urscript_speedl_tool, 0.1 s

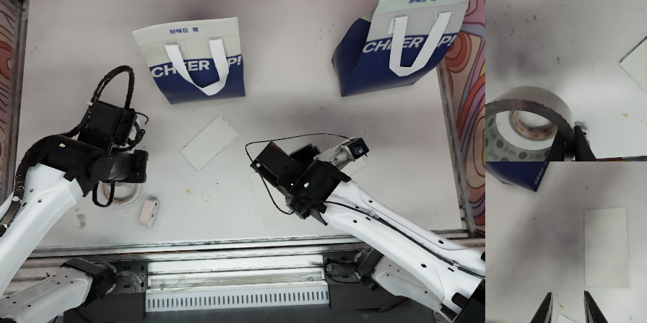R 154 676 121, 32 83 47, 54 25 -80, 31. L -245 685 107, 0 99 12, 100 1 -7, 11. Camera 773, -1 99 17, 100 1 0

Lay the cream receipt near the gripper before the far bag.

speedl(in_tool([0.060, 0.132, 0.038, -0.66, -0.45, -0.21]), a=5) # right
rq_move(168) # right
speedl(in_tool([0.034, 0.151, 0.026, -0.02, -0.02, 0.46]), a=5) # left
rq_move(255) # left
